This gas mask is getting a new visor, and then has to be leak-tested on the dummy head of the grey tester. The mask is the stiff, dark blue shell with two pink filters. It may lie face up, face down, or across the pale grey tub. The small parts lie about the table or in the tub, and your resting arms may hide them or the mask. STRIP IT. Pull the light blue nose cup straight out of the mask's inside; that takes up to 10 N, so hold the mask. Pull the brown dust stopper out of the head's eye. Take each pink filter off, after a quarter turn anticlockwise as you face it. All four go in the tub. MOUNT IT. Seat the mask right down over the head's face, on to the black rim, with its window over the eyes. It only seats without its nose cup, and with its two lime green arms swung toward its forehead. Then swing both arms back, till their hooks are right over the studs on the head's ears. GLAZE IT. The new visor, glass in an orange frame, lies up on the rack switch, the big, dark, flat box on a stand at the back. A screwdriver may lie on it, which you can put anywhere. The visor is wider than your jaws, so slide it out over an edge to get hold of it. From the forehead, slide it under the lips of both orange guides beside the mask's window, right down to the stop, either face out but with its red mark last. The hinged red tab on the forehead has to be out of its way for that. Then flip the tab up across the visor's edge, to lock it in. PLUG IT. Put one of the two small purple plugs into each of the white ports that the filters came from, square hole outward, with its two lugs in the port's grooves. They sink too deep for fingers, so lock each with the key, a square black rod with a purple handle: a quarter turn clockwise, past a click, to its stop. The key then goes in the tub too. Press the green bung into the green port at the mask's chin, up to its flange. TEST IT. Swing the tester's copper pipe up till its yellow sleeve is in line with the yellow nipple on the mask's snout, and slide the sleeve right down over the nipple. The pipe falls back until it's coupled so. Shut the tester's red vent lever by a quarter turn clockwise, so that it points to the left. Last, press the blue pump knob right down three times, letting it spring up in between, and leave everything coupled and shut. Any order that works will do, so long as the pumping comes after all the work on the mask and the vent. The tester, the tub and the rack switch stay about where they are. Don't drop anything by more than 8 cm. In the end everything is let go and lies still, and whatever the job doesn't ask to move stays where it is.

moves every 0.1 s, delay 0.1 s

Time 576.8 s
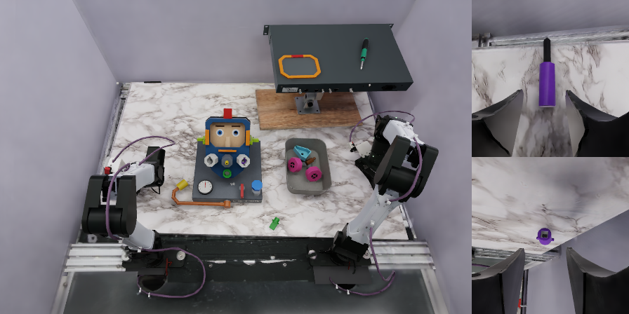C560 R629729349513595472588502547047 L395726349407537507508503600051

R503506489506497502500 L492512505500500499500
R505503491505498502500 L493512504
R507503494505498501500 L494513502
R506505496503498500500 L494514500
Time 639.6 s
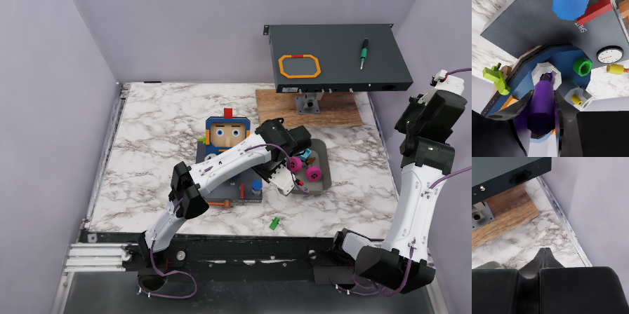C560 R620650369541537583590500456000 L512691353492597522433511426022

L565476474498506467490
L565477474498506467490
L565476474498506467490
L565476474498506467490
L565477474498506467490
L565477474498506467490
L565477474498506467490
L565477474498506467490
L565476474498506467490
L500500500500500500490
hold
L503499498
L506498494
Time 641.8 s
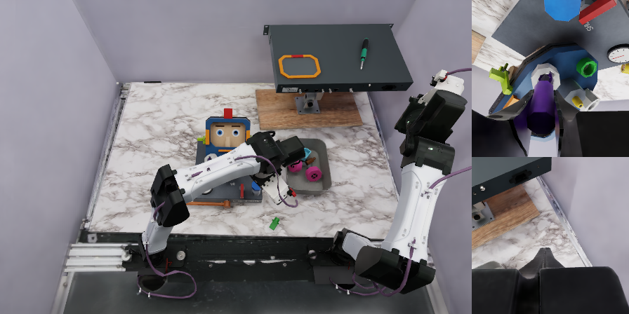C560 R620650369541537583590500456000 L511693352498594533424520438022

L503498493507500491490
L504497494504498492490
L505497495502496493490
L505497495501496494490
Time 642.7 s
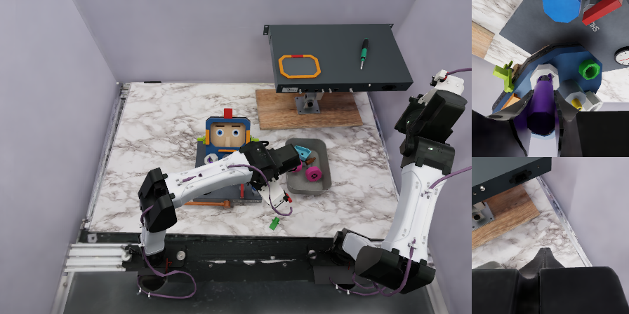C560 R620650369541537583590500456000 L510694351503592540423527442022

L504497496499498496490
L503497496
L503497496
L502496496
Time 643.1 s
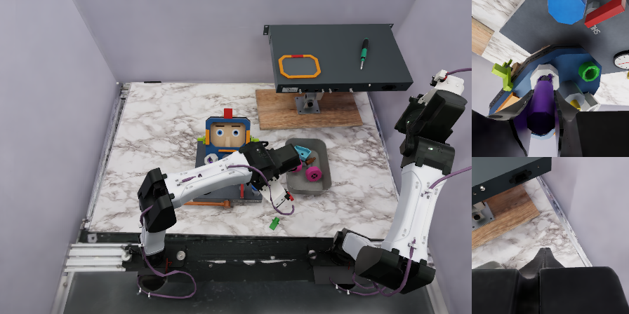C560 R620650369541537583590500456000 L510694351504591540426530439022

L502497496
L502497497
L502497497
L502498497
L502498498
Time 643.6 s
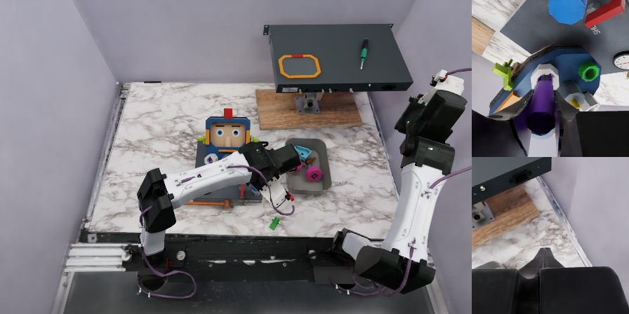C560 R620650369541537583590500456000 L510693350504591540426530439022

L501498498
L501499499
L501499499
L501499499
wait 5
L501499499
L502498498
L502497497
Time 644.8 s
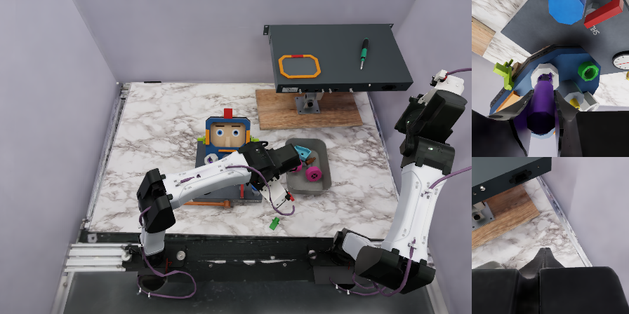C560 R620650369541537583590500456000 L511692350505592540426530439022

L502497496
L501497498
L499497500
L500494498
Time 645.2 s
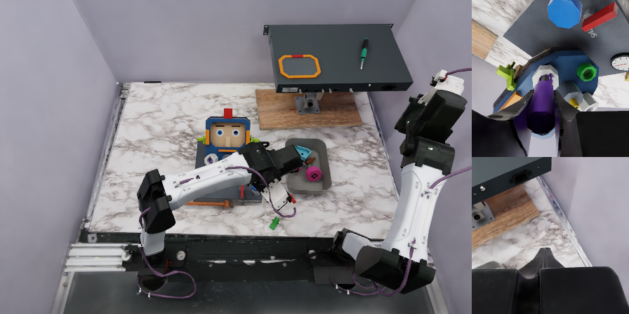C560 R620650369541537583590500456000 L512691348507592538425530440022

L501493496502498501490
L501492494502498502490
L497493496503497504490
L491494499503495506490
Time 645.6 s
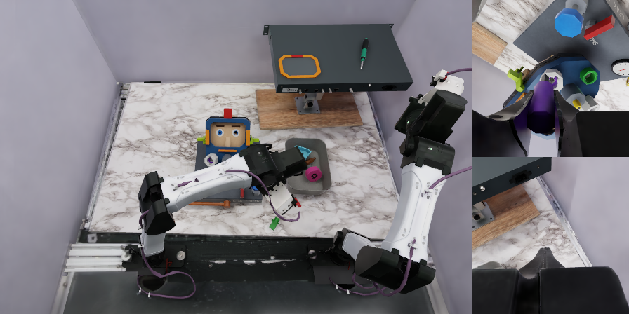C560 R620650369541537583590500456000 L516688344513592536425533443022

L489496500503494508490
L487500503503494508490
L486505506503494509490
L485511509503494510490
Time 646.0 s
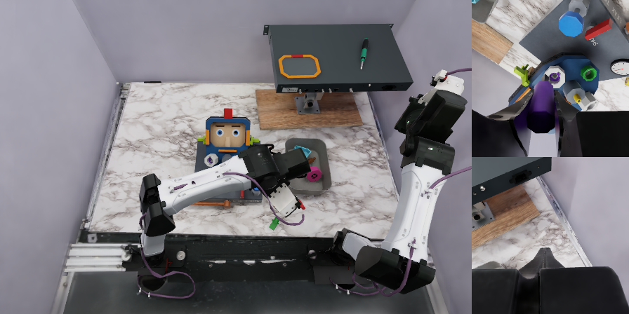C560 R620650369541537583590500456000 L517684341516592536425535443022

L485511511503494510490
L486511511504494509490
L487511511504494509490
L488509511504495508490
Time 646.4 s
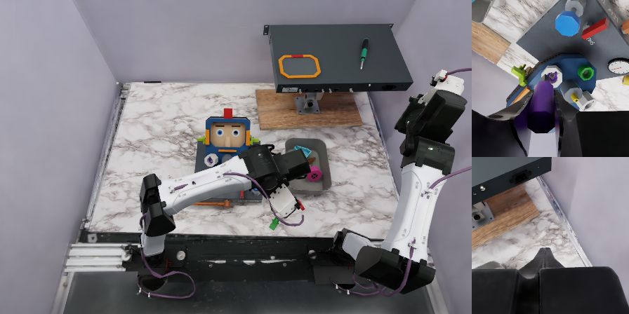C560 R620650369541537583590500456000 L517684340514592536425533442022

L489507511504496507490
L491504509503497505490
L493501507503498503490
L496500504
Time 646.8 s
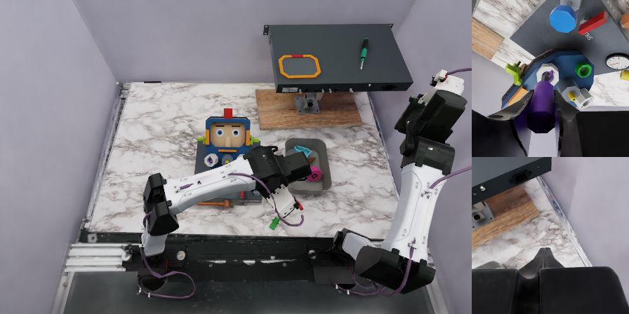C560 R620650369541537583590500456000 L515686342508592538425531441022

L498500502
hold
hold
hold
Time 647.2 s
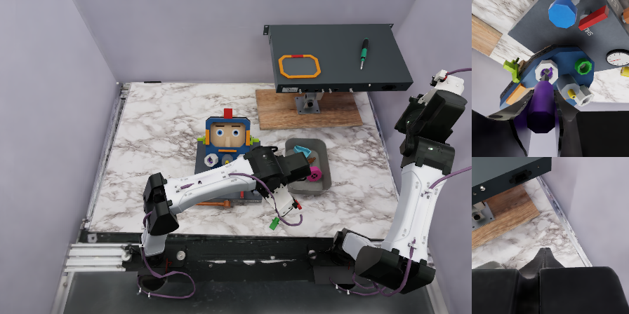C560 R620650369541537583590500456000 L514686343506592540425530441022

hold
L508498501494498494490
L515498502489497488490
L523496502484495482490
L528496500482495479490
L533496496480496477490
L536497494480496476490
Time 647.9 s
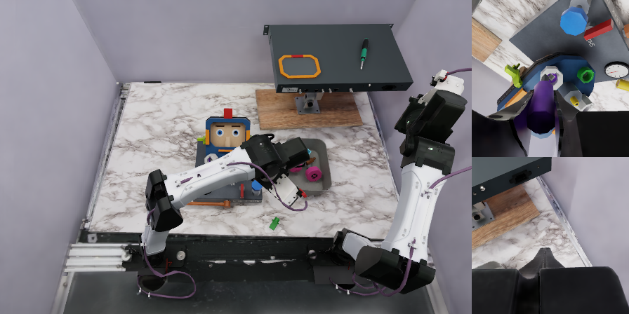C560 R620650369541537583590500456000 L517686346514594531433532433022

L539497494479496475490
L540495495479496474490
L542494496479497473490
L543493496480497472490
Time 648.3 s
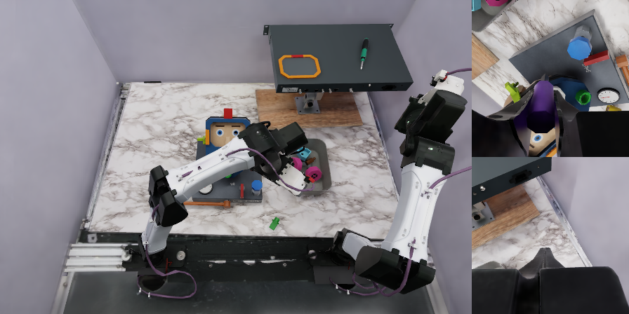C560 R620650369541537583590500456000 L523686347528595516444530423022

L546493496480497472490
L548492496480497471490
L550495497480497471490
L551496498480497470490
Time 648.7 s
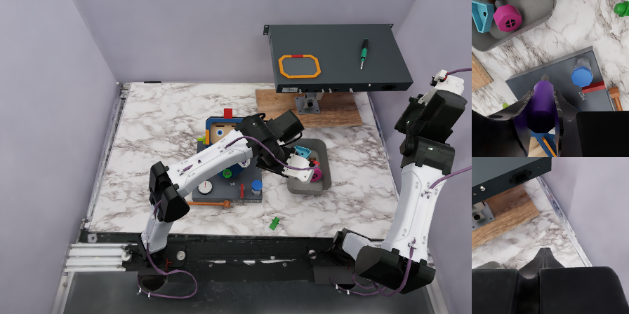C560 R620650369541537583590500456000 L530687348545589504456526414022

L553499498480498470490
L554502498480498471490
L558502500480498470490
L560503501481498469490
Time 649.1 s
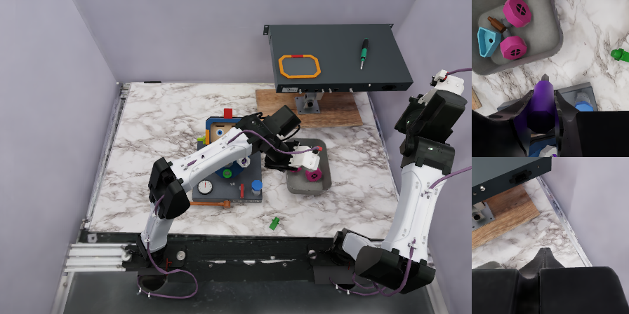C560 R620650369541537583590500456000 L539691349562579494468518407022

L560505502481498469490
L560504503482498469490
L557505503484500470490
L553506503487501472490
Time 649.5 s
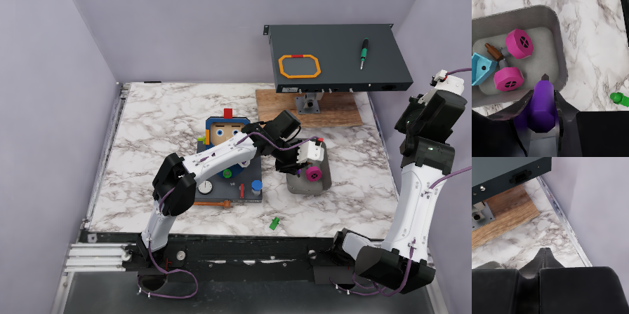C560 R620650369541537583590500456000 L551699351576564488479506402022

L543509501491502477490
L536511500495503481490
L529512498498504484490
L526513497500506486490
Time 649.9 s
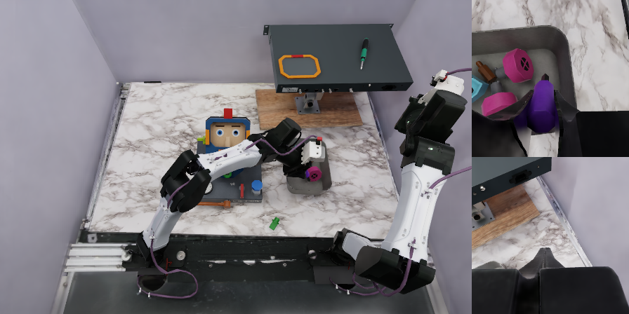C560 R620650369541537583590500456000 L559709353583553486485498401022

L521505497501506488490
L519505497502506489490
L517504496502506490490
L516504495502506490490
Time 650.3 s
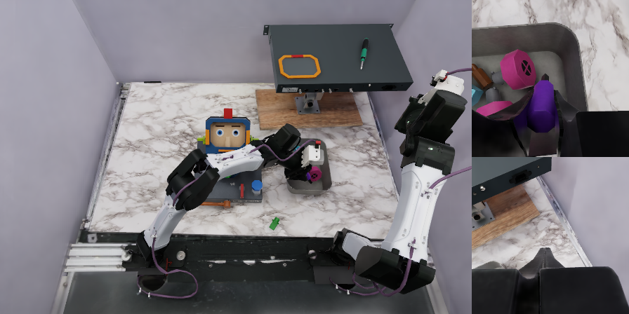C560 R620650369541537583590500456000 L562717354585551486485498401022

L514503495501506491490
L513502493501506492490
L513499493501506492490
L514497493501506492490
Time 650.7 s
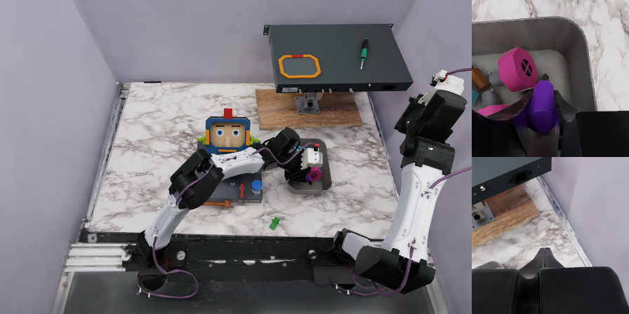C560 R620650369541537583590500456000 L563721355586550487486498401022

L513495493501506492490
L512497492501506492490
L512497492501506492490
L512498492501506492490
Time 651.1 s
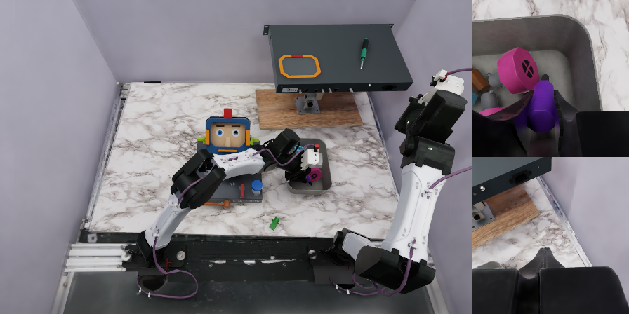C560 R620650369541537583590500456000 L564723355586549487486499401022

L512500491501506493490
L511500491500506494490
L509500490500506495490
L508499489500506496490
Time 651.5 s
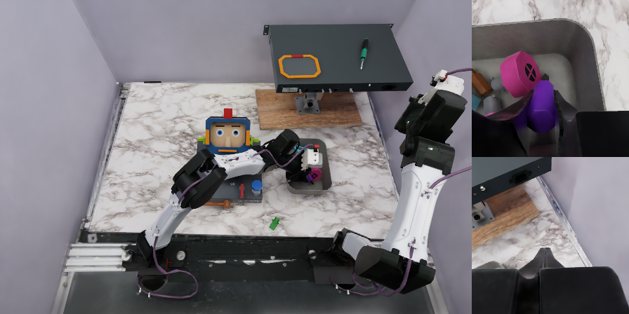C560 R620650369541537583590500456000 L565723356587547487486500401022

L508499489499506496490
L508499489499506496490
L508500489499506496490
L507499490500506496490
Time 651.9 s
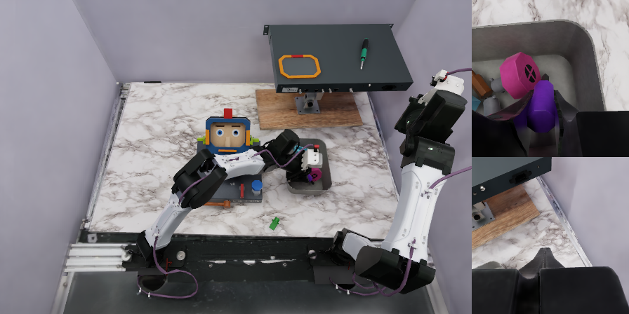C560 R620650369541537583590500456000 L565723355588546487485500401022

L505499491500505497490
L504499492500503498490
L502499494
L501499496
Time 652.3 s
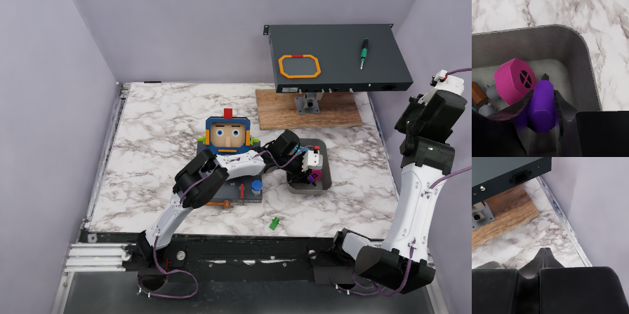C560 R620650369541537583590500456000 L567724354588544483481500402022

hold
L499499502
L499499502
L499499502
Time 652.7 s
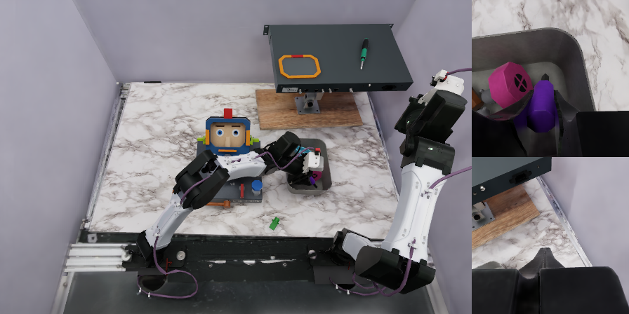C560 R620650369541537583590500456000 L567724353589543482480500402022

L499499502
L499499502
L499499502
L499499502
L499499502
L499499502
L499499502500500501515
L499499502500500501515
L499499502500500501513
L499498502
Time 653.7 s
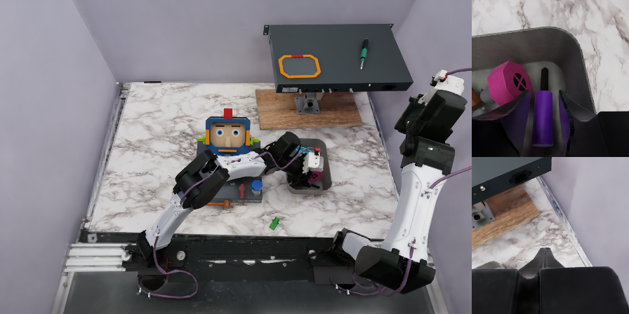C560 R620650369541537583590500456000 L567724352588543482480500402035

L493484503
L487471503
L482458504
L479445502502500497500
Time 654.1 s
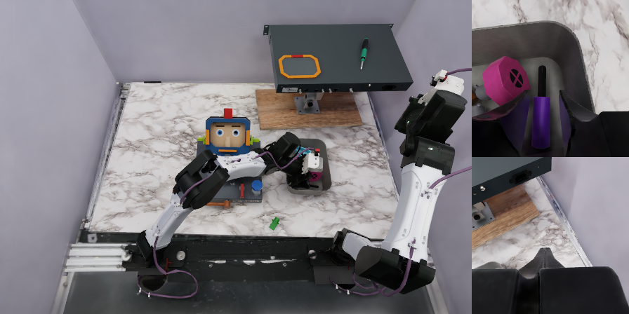C560 R620650369541537583590500456000 L566724352587546481480498402035

L476438503502500496500
L475440502502501497500
L474457489501495497500
L474473477501488497500
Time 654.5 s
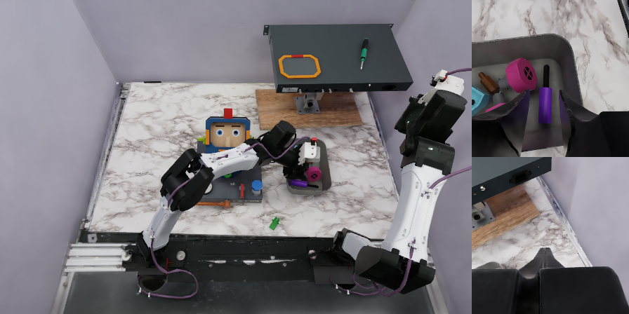C560 R620650369541537583590500456000 L560709354588544484482500402035

L474485469501481496500
L481484470503476493500
L489479473506473489500
L490478478507471488500
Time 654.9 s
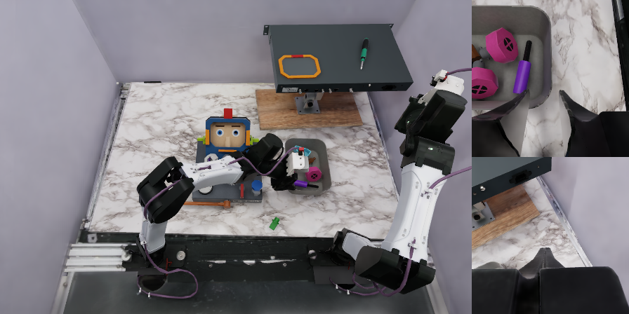C560 R620650369541537583590500456000 L548710343588548496496498400035

L489480483507469487500
L488482485507468487500
L487486485506468486500
L485489485506467486500
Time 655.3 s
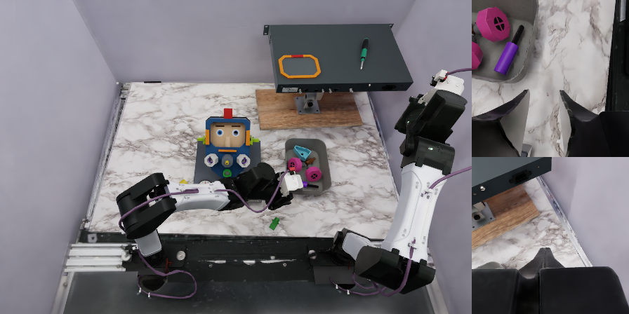C560 R620650369541537583590500456000 L542712331588545518518503402035

L484492485506466486500
L482494486505466486500
L481496486505465485500
L479499487505465485500
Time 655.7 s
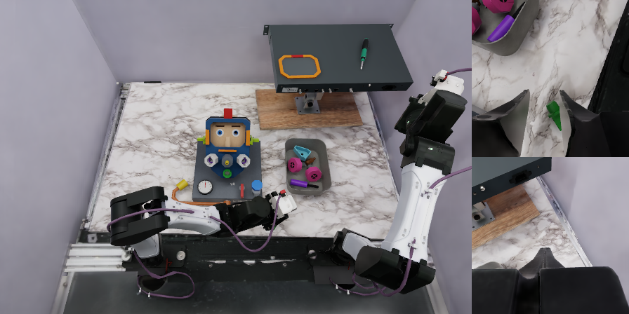C560 R620650369541537583590500456000 L537718320582541540540508409035

L485492497504471485500
L485498497503472486500
L484504499502473488500
L483511493502475490500
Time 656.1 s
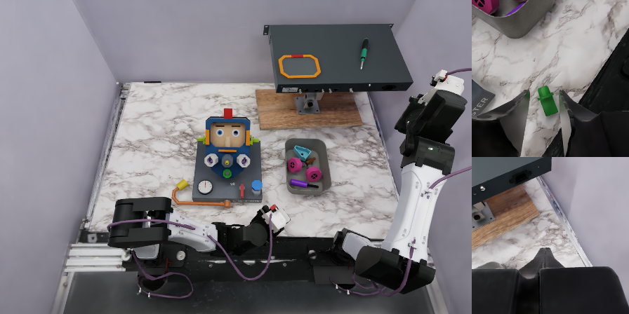C560 R620650369541537583590500456000 L532719315574533558559508420035

L484512491502478492500
L485508496502480491500
L487505500502482491500
L490502502501486492500
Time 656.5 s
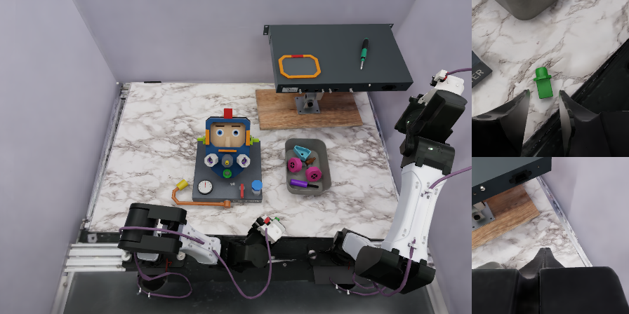C560 R620650369541537583590500456000 L529724310566530569571508430035

L491502501501488494500
L492502500501489495500
L492504498501490495500
L492506497502491497500
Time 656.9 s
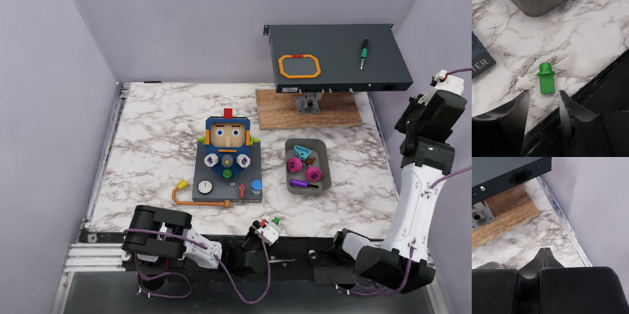C560 R620650369541537583590500456000 L528725309561527574576504435035

L492505498502491497500
L492504499502491497500
L493502500502492498500
L495500501502493498500
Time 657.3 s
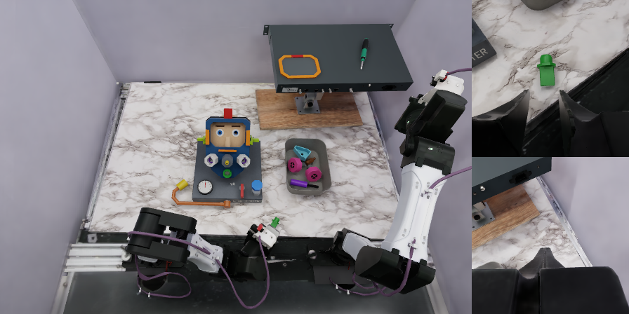C560 R620650369541537583590500456000 L526727308559526577579503438035

L496499502502494499500
L497498502502495499500
L498498502502496499500
L499497501502496498500
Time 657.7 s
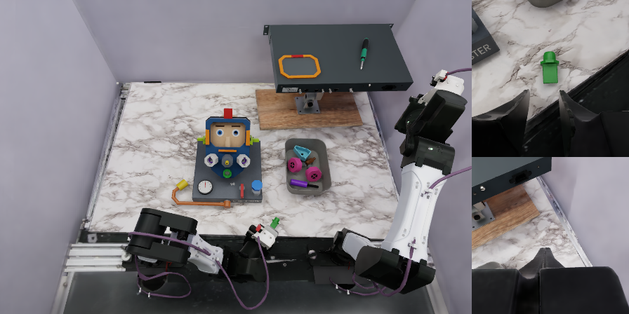C560 R620650369541537583590500456000 L525728308557526578580503440035

L500497501502497498500
L500498501501497499500
hold
hold
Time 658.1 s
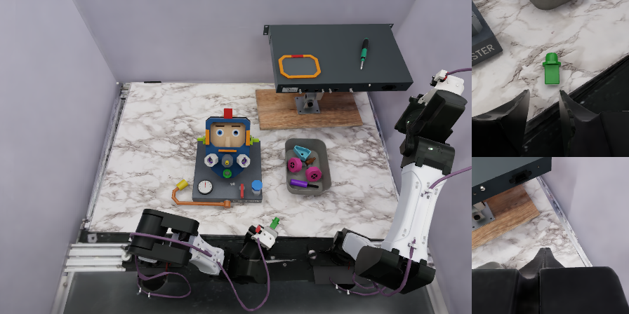C560 R620650369541537583590500456000 L525727308555524580582503443035

hold
hold
hold
L508505497501503500500
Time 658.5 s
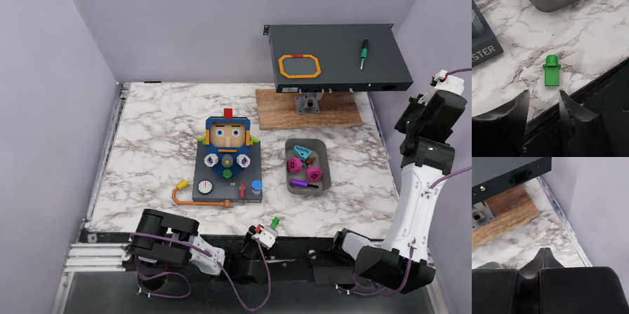C560 R620650369541537583590500456000 L525727308554524581582503443035

L517509495502505500500
L525511492503506499500
L532509490504508498500
L535505488503509496500
